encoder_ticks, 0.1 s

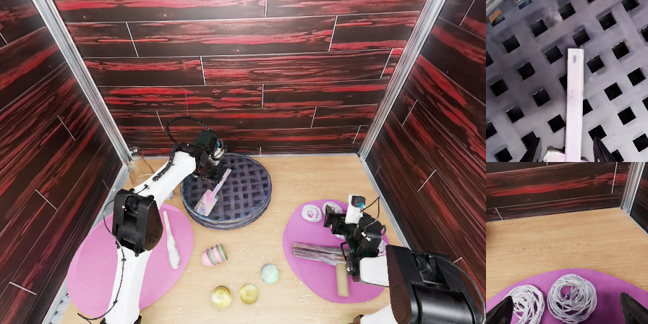R joints -11 89 17 57 -9 4, 377 -344 100, 96 -2 -26, -4 -99 -9, 94. L joints -21 132 124 -55 0 1, 517 109 117, 41 -16 -90, -37 -93 -1, 45. Camera -75 -27 796, 70 3 -71, 2 -100 -3
1927,3064,2242,2695,1945,2090,94,1812,3550,3455,1419,2053,2055,45

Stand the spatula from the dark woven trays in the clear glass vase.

1927,3064,2242,2695,1945,2090,94,1810,3555,3462,1405,2062,2060,45
